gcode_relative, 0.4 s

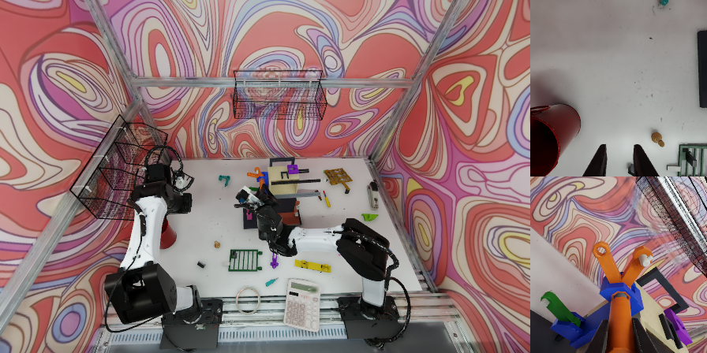R 363 59 234, 100 7 0, 5 -67 74, 18. L 309 348 201, 40 -4 -91, 0 -100 5, 21. Camera -123 65 890, 64 -2 -77, -2 -100 1

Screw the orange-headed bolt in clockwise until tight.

T1 G91 G1 X0.0 Y0.1 Z-0.1 A41.6 B2.8 C1.1 S0.5
T2 G91 G1 X0.0 Y0.0 Z0.0 A0.0 B0.0 C0.0 S21.6
